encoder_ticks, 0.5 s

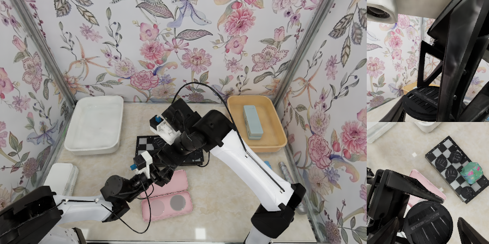R joints 50 98 119 -83 -2 -4, 237 -18 312, 29 39 -88, 80 -60 0, 79. L joints -53 83 26 79 0 -1, 237 -15 293, 56 -75 36, -80 -60 1, 60. Camera -128 -48 898, 64 -1 -77, 0 -100 1
2612,3160,3405,1103,2026,2004,79,1441,2995,2341,2951,2044,2039,60

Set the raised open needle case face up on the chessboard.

2614,3160,3406,1104,2027,2004,79,1442,3000,2340,2960,2050,2040,53
